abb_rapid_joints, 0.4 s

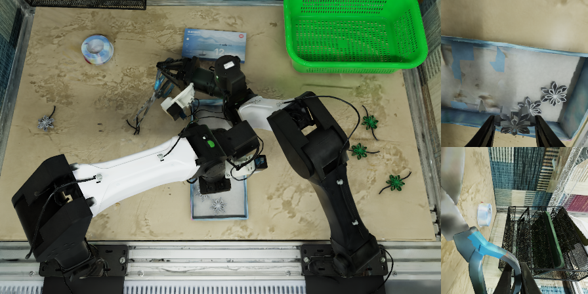R joints 36 139 83 55 -35 -94, 451 131 124, 34 94 -2, -4 4 100, 8. L joints -59 105 76 -55 -2 24, 189 -2 77, 6 -8 -99, -99 -13 -5, 46. Camera 1 -2 870, 31 -1 -95, 0 -100 1
T_ROB_R: MoveAbsJ [35.6,139.0,83.0,54.8,-34.7,-93.9], vmax, fine, tool0;
T_ROB_R: g_MoveTo 7.7;
T_ROB_L: MoveAbsJ [-58.9,105.0,76.0,-54.6,-1.8,23.9], vmax, fine, tool0;
T_ROB_L: g_MoveTo 45.8;

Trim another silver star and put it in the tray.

T_ROB_R: MoveAbsJ [35.6,139.0,83.0,54.8,-35.0,-94.4], vmax, fine, tool0;
T_ROB_R: g_MoveTo 0.0;
T_ROB_L: MoveAbsJ [-58.8,108.7,69.4,-43.2,-4.1,21.2], vmax, fine, tool0;
T_ROB_L: g_MoveTo 44.3;
